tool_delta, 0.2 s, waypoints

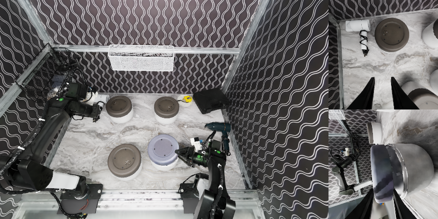R 95 755 306, -88 33 35, 30 95 -13, 39. L -351 643 489, 6 86 51, 99 0 -12, 34. Camera 885, 2 78 62, 100 -3 0

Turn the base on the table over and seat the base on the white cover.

R501506500496500500488 L500501501499500499501
